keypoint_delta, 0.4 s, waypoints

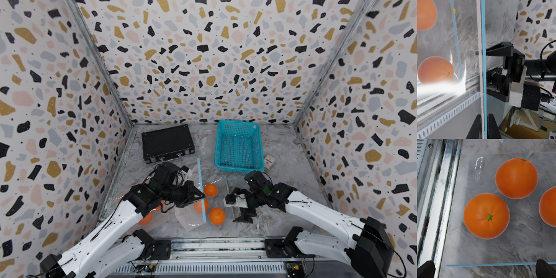R 124 761 238, -64 76 -7, -10 1 100, 91. L -11 657 253, 83 55 12, 54 -83 8, 3. Camera 882, 2 77 64, 100 -2 0

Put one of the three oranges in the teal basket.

R438582497503500493499501501 L500499500498504500503497501
